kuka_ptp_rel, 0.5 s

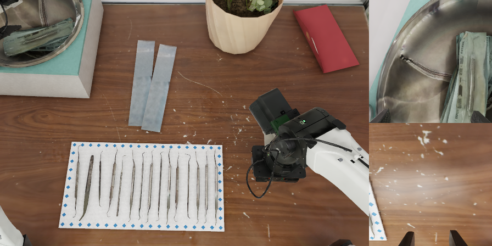R joints 28 81 57 -62 -1 29, 205 -198 88, -1 1 -100, -3 -100 -1, 36. L joints 19 134 126 -44 37 82, 582 408 169, 65 -40 -64, -76 -37 -54, 78. Camera -2 -1 850, 40 -1 -92, -1 -100 1

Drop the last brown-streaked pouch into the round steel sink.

L: PTP_REL {A1 -0.66, A2 -2.38, A3 -1.40, A4 -1.12, A5 -1.90, A6 0.34}
L: GRIP(78.2)
